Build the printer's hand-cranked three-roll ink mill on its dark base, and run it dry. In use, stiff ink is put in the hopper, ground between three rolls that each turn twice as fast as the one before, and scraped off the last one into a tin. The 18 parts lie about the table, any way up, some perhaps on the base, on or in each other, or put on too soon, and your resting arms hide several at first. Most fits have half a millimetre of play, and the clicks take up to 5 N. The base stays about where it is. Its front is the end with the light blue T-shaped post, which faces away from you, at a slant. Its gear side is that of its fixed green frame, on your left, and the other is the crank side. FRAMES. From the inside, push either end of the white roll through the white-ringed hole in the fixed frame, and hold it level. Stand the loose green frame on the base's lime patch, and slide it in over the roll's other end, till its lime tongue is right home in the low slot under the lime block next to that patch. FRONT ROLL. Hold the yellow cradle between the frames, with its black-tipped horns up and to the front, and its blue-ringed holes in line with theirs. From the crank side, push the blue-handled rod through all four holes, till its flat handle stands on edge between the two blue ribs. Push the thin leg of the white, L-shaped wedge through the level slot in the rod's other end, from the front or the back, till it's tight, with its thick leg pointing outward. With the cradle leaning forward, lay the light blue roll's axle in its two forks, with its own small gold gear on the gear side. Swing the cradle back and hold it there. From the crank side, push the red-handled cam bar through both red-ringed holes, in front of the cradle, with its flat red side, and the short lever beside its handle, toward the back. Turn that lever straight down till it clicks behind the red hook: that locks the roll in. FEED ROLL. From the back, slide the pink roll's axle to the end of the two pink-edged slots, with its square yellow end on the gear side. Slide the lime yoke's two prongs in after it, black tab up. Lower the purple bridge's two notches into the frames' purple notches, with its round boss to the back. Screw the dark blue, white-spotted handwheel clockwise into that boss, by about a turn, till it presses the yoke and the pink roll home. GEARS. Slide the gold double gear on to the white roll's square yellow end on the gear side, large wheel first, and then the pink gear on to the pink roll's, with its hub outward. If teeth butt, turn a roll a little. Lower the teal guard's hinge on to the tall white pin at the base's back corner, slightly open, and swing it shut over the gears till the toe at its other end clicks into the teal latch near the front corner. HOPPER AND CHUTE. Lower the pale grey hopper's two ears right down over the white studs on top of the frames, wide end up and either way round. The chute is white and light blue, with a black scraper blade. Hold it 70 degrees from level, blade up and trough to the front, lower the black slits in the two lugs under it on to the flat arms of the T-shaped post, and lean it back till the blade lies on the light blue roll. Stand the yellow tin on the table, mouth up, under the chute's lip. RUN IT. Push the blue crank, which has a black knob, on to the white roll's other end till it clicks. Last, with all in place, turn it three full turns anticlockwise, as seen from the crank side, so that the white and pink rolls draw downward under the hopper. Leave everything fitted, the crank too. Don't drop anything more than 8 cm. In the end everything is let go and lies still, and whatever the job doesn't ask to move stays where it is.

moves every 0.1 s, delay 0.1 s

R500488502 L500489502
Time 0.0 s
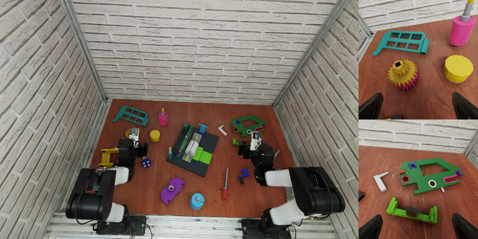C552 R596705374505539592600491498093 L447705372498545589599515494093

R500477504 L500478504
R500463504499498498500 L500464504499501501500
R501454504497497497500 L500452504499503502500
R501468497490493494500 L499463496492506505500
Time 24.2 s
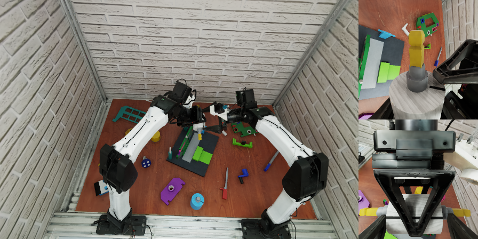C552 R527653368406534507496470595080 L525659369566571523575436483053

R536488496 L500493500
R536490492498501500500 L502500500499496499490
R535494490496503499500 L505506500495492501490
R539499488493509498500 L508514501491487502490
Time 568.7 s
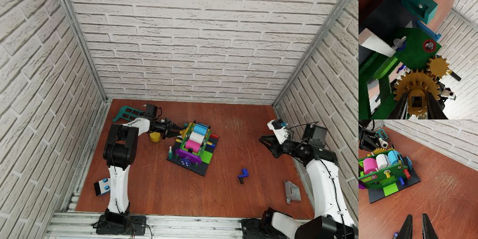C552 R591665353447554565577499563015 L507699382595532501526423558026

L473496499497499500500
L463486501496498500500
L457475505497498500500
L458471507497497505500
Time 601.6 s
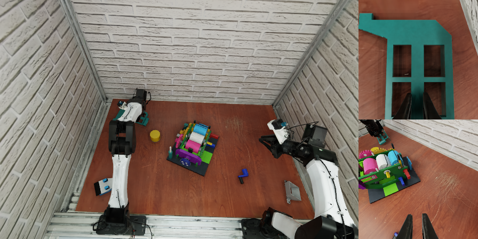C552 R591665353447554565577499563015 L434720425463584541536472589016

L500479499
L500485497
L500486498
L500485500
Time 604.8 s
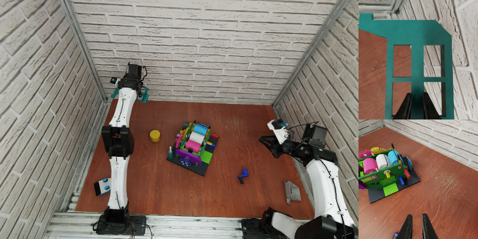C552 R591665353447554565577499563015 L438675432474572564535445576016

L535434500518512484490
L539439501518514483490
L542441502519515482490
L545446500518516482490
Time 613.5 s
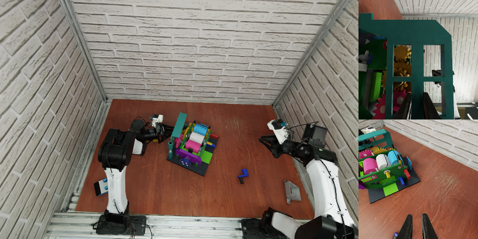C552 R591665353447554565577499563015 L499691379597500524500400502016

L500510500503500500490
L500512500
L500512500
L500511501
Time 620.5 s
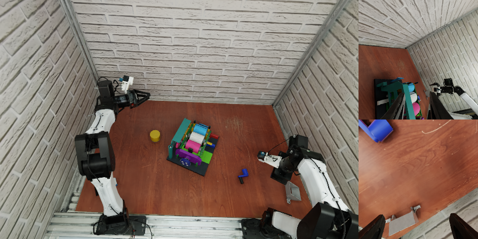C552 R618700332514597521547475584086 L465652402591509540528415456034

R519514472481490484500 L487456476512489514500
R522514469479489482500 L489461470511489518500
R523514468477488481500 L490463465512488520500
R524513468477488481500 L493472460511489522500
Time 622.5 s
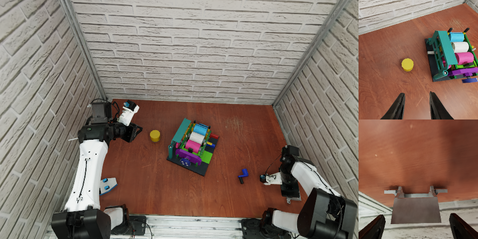C552 R633712317544589492521498598086 L458660358545568558584490447034

L496504482501499506500
L495503486501499504500
L495503488
L495503488501498501500
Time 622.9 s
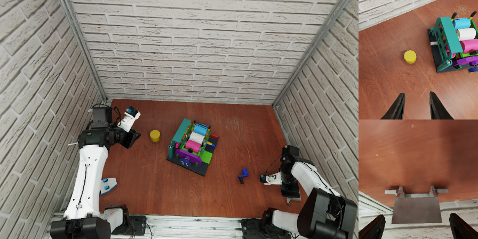C552 R633712316544589492521498598086 L457663354540572557584497445034

L495501489501498501500
L494499490502498501500
L494500490502497501500
L494501490501497500500
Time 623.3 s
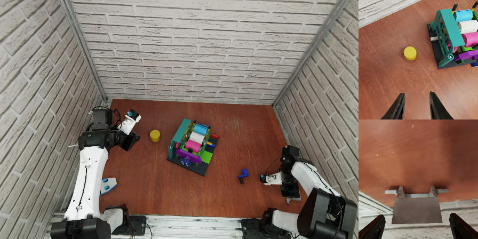C552 R633712316544589492521499598086 L456666353538574555583500444034

L495498491502497499500
L496496493502497498500
L498494494502497498500
L500494494502497497500
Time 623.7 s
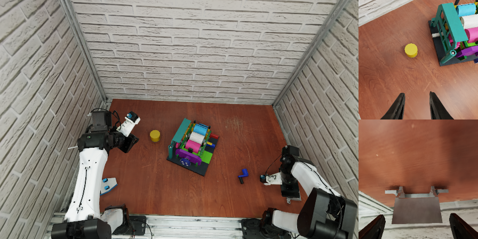C552 R633712316544589492521499598086 L454667352537575555582501443034

L500493494502496497500
L500493495502496497500
L500494496502496497500
L500497498500497497500
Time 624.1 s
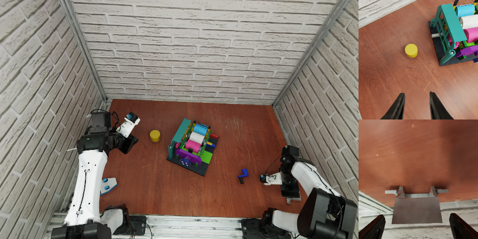C552 R633712316544589492521499598086 L454666350536574556583502444034

L500500500499498498500
hold
hold
hold
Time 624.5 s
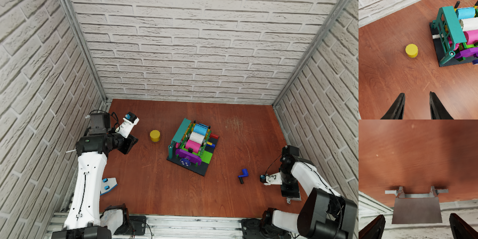C552 R633712316544589492521499598086 L454666350536574557584501446034

R506509499
R511519498499501499500
R513522498
R512519503
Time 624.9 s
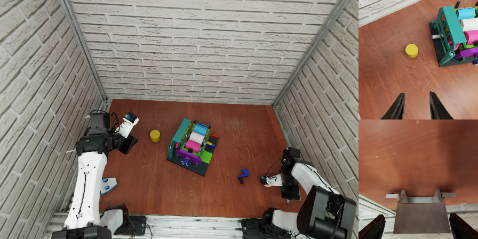C552 R634716314543590489524501597086 L454666350536574557584501446034

R511511508502498498500
R510508509503498498500
R507505508502498498500
R505502505502498498500
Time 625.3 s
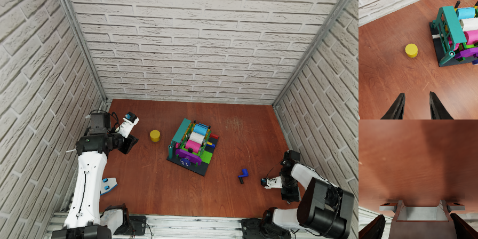C552 R636720314543589488524501597086 L454666350536574557584500446034

R503500505501498499500
R503500504
R502499503
R502499503
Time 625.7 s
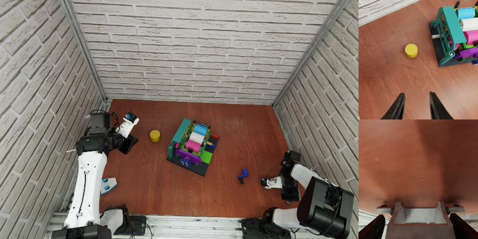C552 R637721315544589489524500597086 L454666350536574557584500446034

R502499503
R501499502
R501499502
hold
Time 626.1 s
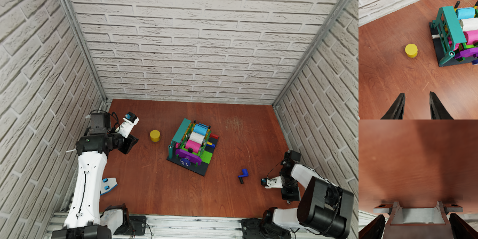C552 R637721315544589490523500597086 L454666350536574557584500446034

R501499501500500499466
R501499501500500499466
R501499501500500499481
R499501499500500500490
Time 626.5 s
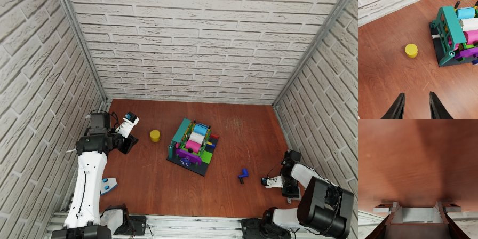C552 R638721316545589490522499597063 L454666350536574557584500446034

R499500499500500500490
R499500499500500500490
R499496499
R500492499
R500483498
R500473499
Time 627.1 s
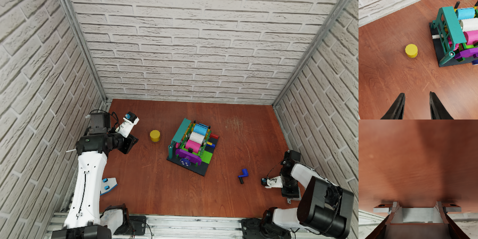C552 R637721315544589489522500597063 L454666350536574557584500446034

R501474503
R501482502
R500492499
R500495498
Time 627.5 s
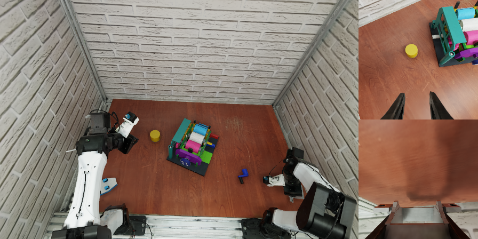C552 R637715315545589490522499597063 L454666350536574557584500446034

R501495501
R501495502
R501495502
R502495503
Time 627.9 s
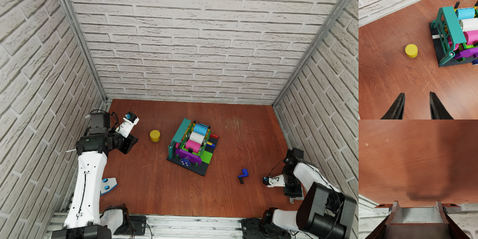C552 R637715315544589489522501597063 L454666350536574557584500446034

R501496502
R501498501
hold
hold
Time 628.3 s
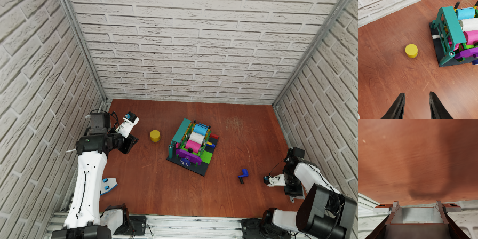C552 R637714315545589490522500597063 L454666350536574557584500446034

hold
R499497502501501500490
R499494503
R499491504502502501490
R498491504503502501490
R497492504503503502490
R496493503503503502490
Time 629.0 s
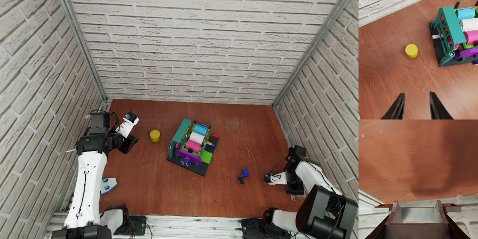C552 R638711316545589491523498597063 L454666350536574557584500446034

R496494503502503502490
R497497501502502501490
R497499500
R497501500
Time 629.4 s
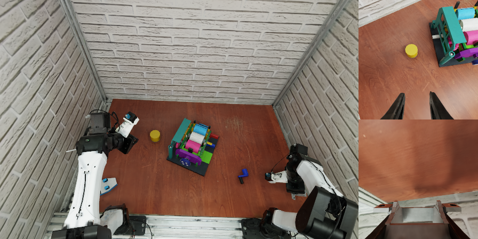C552 R638709317544589492524497597063 L454666350536574557584500446034

R497501500
R498502500
R498502500
R499502500
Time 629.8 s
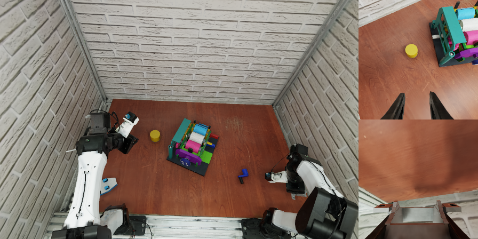C552 R637709317544590492525496597063 L454666350536574557584500446034

hold
R496498507504505502490
R492495515508509504490
R488492523513513506490
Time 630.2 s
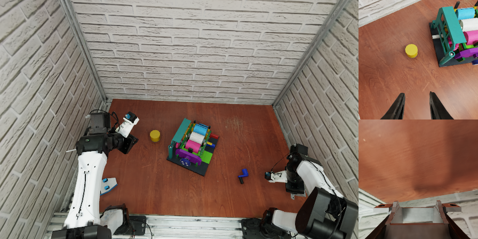C552 R637709317543590493528494596064 L454666350536574557584500446034

R486491528515516508490
R484492528516518510490
R482494528515519511490
R480494528515519512490
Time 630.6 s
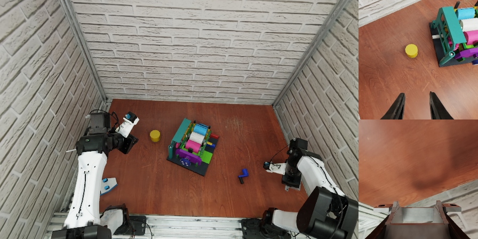C552 R633705325537593501542482589064 L454666350536574557584500446034

R479494529514520513490
R478494529514520514490
R478493529514521514490
R477493528513521515490
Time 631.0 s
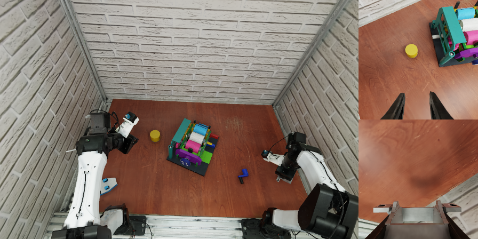C552 R628703334527596509559476577064 L454666350536574557584500446034

R476492528512521516490
R475492529511521517490
R474491529511521517490
R473491529510521518490
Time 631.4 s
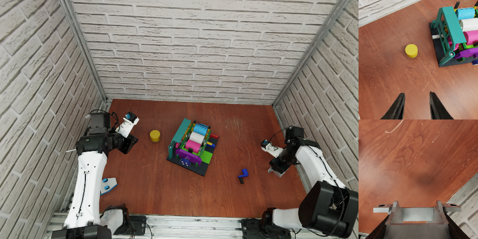C552 R621700341517597516576477560064 L454666350536574557584500446034

R472490528509521519490
R471490528508521519490
R470489528508521520490
R469488527506520520490
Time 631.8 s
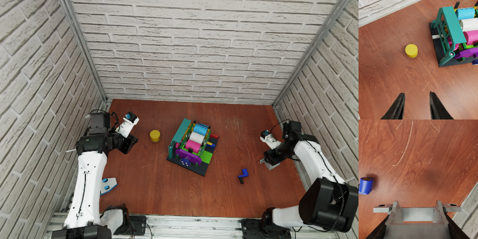C552 R614697348505597522590486542064 L454666350536574557584500446034

R470487527506520521490
R469487526504520521490
R468487525503520522490
R467486525502520523490
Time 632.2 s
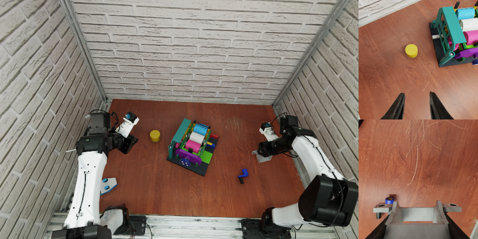C552 R605693354493596527597501523064 L454666350536574557584500446034

R466485524502519523490
R466484523500519523490
R465483522499518523490
R465483522498518524490
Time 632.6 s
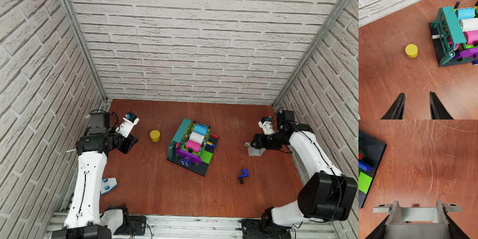C552 R596689360480593531598520505064 L454666350536574557584500446034

R465483521497518524490
R464483519496517524490
R464482519495516524490
R463481518494516524490 L503492501501503502500
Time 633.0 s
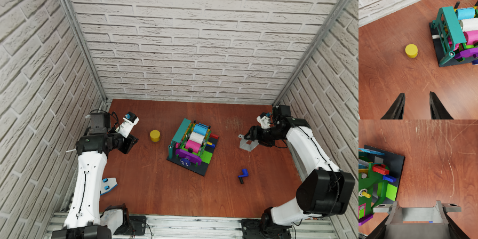C552 R587684364466589532591539487064 L454666350536574557584500446034

R464480517493515524490 L507484502502506504500
R465480515492514523490 L517479509502510507540
R467481514491513522490 L527481513502513510540
R473485512493510518490 L524490511500511510530
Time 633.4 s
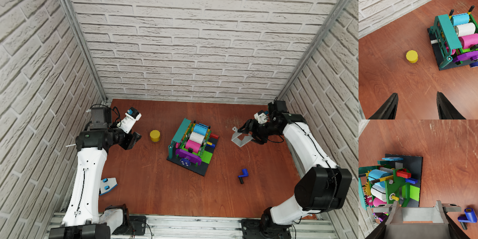C552 R578679368454583532578555470064 L458659353538572558580506440063

R474486511493509517490 L523495511500510511510
R474485510493508516490 L524495511501509512505
R475485511493507516490 L525493512502509512500
R474484510493507516490 L529493511503510511500
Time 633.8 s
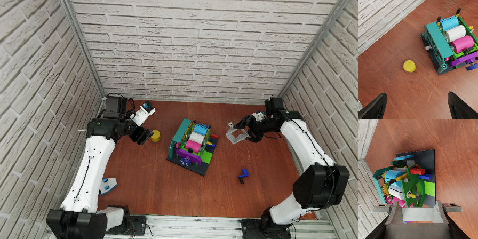C552 R571675369445578530566562457064 L469655358540574554569515429082

R475485509492507516490 L529493511503509511500
R474484509492506516490 L531494511503509511500
R474484509491506515490 L533495509504509511500
R474484508491505515490 L533496507504508511500
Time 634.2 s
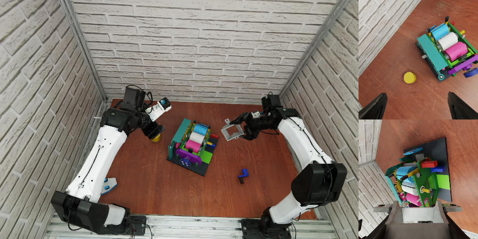C552 R565671370438573528553565447064 L482650362542574553557524421082

R475484507491505515490 L534495506505508511500
R481488506493503512490 L521498505503505509500
R481488506493503512490 L521499504504504508500
R479487506492503512490 L524500502504505509500
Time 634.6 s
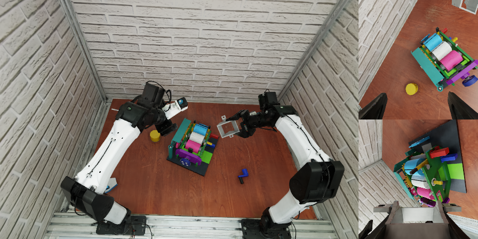C552 R559667371432569525543565437064 L494648364543574552545532417082

R476485505491504514490 L533498502505507509500
R480488505494502511490 L525500501503505507500
R481487505493502511490 L523502500504504507500
R480486507493502512490 L525501499504504507500
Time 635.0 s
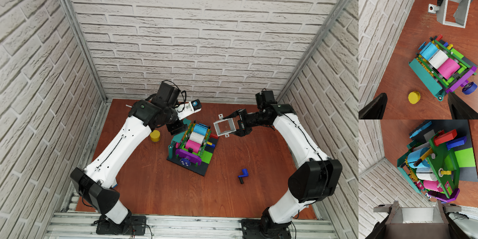C552 R554665370427565522534562429064 L505646364544574551535539415082

R476484506491502513490 L534499499506506508500
R480488505493501511490 L526500499504505506500
R480487505493501511490 L524504500504504506500
R481487505493501511490 L522505500504503506500
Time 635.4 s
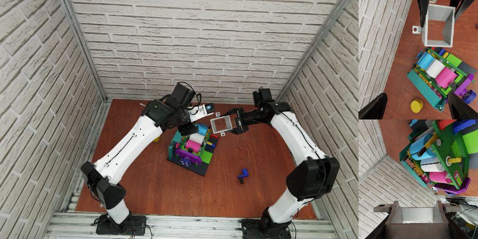C552 R550662370422560518526557422064 L517645362546573551526544414082

R480487505493501510490 L526505501505503506500
R481488505494501510490 L526505499504504505500
R484490506496500508490 L517504502504502504500
R485492507497500507490 L510505507504500502500
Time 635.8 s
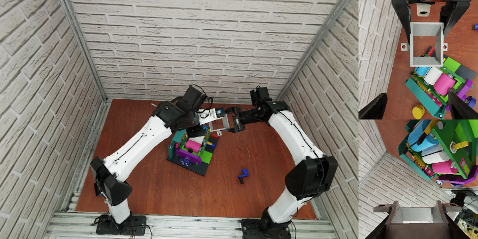C552 R546659369419556515520551416064 L525646361546573550519547414082

R485494508499499507490 L507506509503499502500
R485495507500499506490 L508508509503499502500
R486495507501498506490 L509511509
R487497507501498505490 L508510508
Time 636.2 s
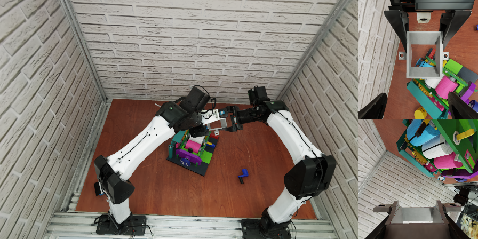C552 R543658369417554514517548414064 L527647362546573551518549415082

R487498507500498505490 L507509508
R487498507500499505490 L507509508
R487497507501499505490 L506509507
R490496507502498505490 L504508506
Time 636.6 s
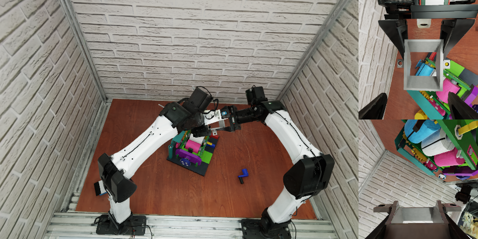C552 R541658369416553513516545412064 L529649364546572552518550415082

R492497507503498504490 L502507505
R494498506503498504490 L501506504
R494499506503498503490 L501506503
R494499506503498503490 L501506503
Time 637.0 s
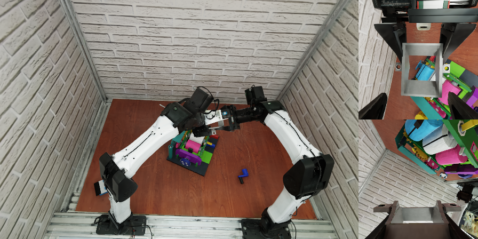C552 R540658370416553513515545412064 L530649364546572552518550415082

R494499506503498503490 L501506503
R495500505503498503490 L500506502
R496500503502498502490 L499505501
R498500502 L499503500
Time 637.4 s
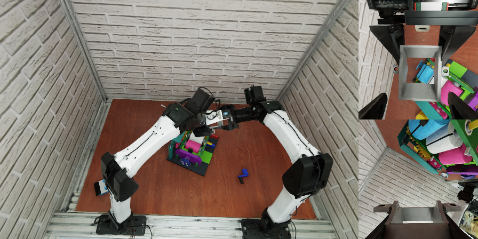C552 R539658371415551513515547413064 L531650365544572553518551416082

L499502499
hold
hold
hold
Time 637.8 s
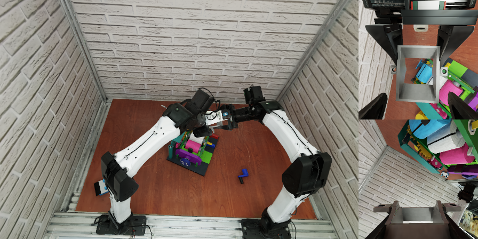C552 R539658371414550512515547413064 L530651365544573553518551416082

hold
hold
hold
hold
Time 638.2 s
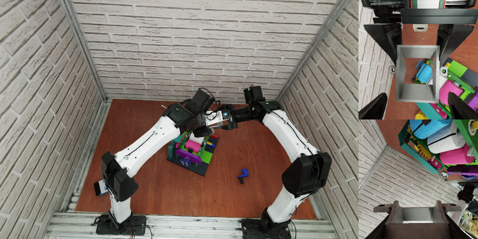C552 R539658371414550512515548414064 L530651365544573553518551416082

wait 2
L503503503500502499500
L505507507
L506509509499503499500
L507509508499504499500
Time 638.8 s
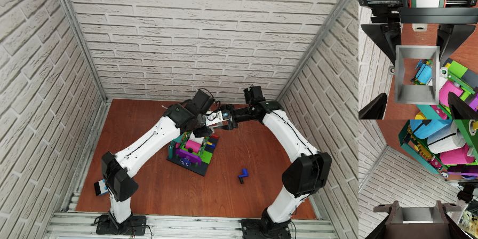C552 R539658371414550512515548414064 L531652365544572553518551416082

L508510508499504500500
L506511509
L506511509
L505509508
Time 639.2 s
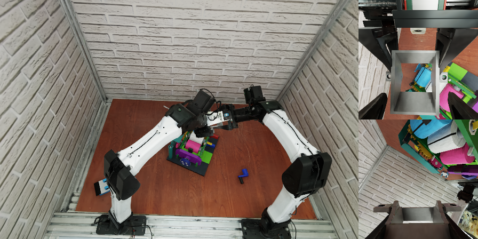C552 R539658371414550512515548414064 L533653366546572552517550415082

L504509508
L504510509
L503510508
L502509507
